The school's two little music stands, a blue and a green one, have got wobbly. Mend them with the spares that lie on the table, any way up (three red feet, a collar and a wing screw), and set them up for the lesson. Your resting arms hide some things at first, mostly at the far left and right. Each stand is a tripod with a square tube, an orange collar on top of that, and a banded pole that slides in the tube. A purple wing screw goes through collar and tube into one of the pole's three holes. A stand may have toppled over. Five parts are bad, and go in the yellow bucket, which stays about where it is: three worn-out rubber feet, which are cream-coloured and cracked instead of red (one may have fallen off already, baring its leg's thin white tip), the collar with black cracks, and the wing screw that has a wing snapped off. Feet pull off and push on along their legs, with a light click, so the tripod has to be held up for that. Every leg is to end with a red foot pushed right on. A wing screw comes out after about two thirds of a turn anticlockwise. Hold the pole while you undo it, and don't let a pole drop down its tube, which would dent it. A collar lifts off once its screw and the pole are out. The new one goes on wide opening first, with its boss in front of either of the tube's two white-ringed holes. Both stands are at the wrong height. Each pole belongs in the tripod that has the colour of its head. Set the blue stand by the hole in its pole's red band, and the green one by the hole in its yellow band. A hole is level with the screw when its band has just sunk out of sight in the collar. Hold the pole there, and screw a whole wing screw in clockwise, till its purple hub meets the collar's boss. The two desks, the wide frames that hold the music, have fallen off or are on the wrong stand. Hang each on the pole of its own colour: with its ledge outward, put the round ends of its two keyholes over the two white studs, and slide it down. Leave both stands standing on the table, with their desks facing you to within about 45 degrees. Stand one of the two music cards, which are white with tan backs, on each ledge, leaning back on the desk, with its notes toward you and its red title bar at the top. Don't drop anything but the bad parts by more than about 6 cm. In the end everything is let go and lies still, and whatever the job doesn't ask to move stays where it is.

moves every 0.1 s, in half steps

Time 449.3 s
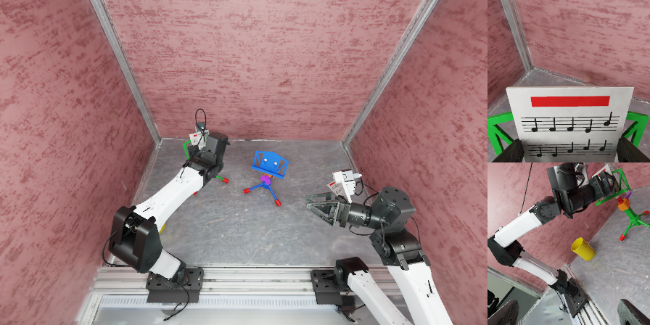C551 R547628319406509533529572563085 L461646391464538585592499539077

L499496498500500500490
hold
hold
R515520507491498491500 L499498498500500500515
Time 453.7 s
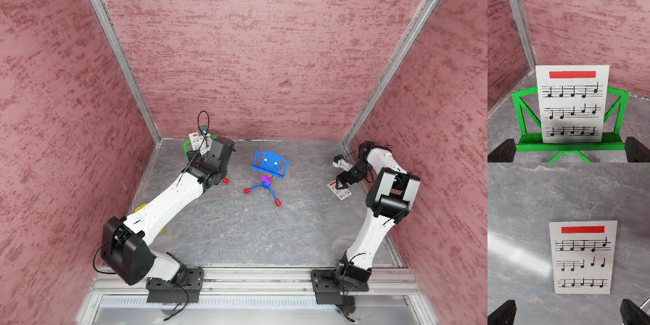C551 R626703381492599507588503548090 L464642381463538585591500541091

R511530505486496490500
R507528500487496492500
R504524499488496494500
R502520499489496495500
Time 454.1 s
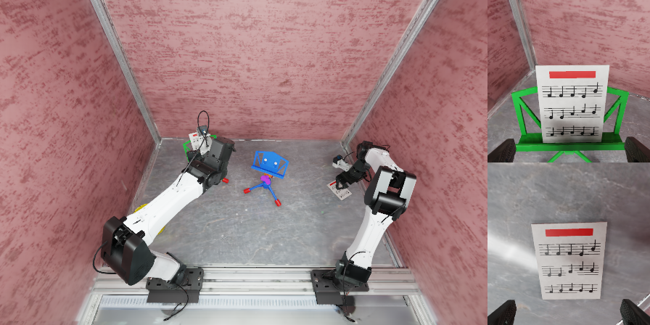C551 R629706383497600505588500548090 L464642381463538585591500541091

R503520500489498495500
R502522499488498496500
R498520497488496496500
R495518493489496498500
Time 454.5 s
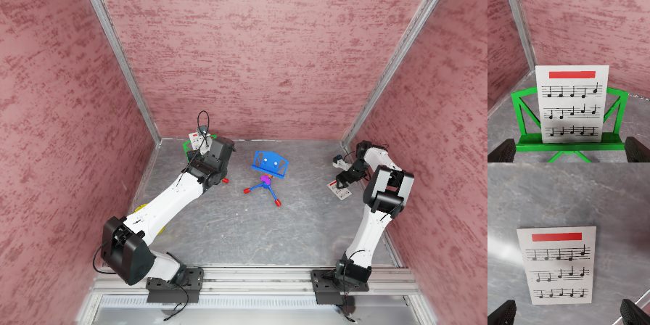C551 R631707385499600505588498548090 L464642381463538585591499540091

R492514489488496501500
R489512488488498501500
R489512488490498503500
R488512486488498501500
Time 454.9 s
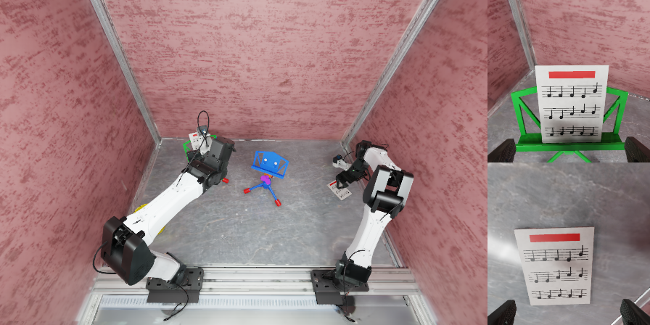C551 R631708385500600505588498548090 L464642381463538585591499540091

R488512486490498503500
R489510488491498501500
R492506489494498502500
R497502492
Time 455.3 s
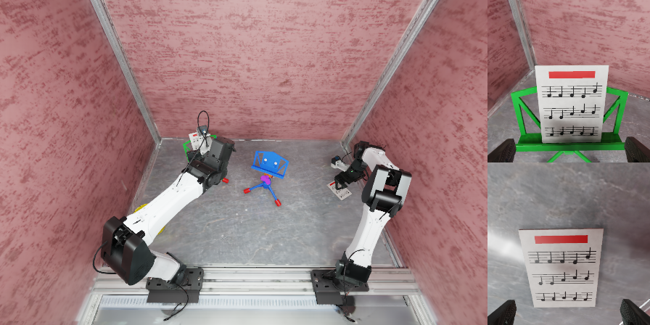C551 R630709385500600502587500549090 L464642381463538585591499540091

R499500496
hold
hold
hold
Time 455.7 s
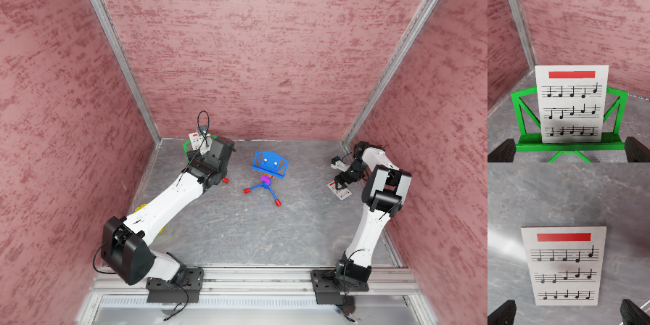C551 R630709384499600501587500549090 L464642381463538585591499540091

hold
R500516503
R497530502
R497530502
R497536500
R497534500
